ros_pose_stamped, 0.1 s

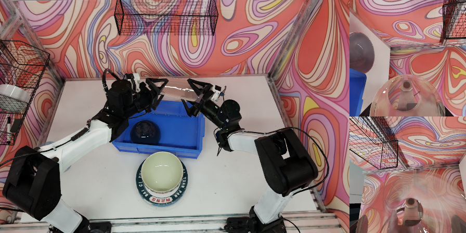R 434 -78 257, 69 70 17, -1 24 -97, 90. L 433 8 275, 68 -72 -17, 2 -21 98, 64. Camera -80 -19 848, 56 -2 -83, -3 -100 0
right_pose: {position: {x: 0.4336, y: -0.0778, z: 0.2570}, orientation: {x: -0.572, y: 0.296, z: -0.224, w: 0.732}}
right_gripper: {position: 0.0898}
left_pose: {position: {x: 0.4328, y: 0.0078, z: 0.2745}, orientation: {x: 0.728, y: 0.234, z: 0.277, w: 0.581}}
left_gripper: {position: 0.0639}

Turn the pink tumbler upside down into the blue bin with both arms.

right_pose: {position: {x: 0.4104, y: -0.1076, z: 0.2458}, orientation: {x: -0.578, y: 0.296, z: -0.229, w: 0.726}}
right_gripper: {position: 0.0899}
left_pose: {position: {x: 0.4315, y: 0.0092, z: 0.2757}, orientation: {x: 0.737, y: 0.220, z: 0.282, w: 0.573}}
left_gripper: {position: 0.0227}
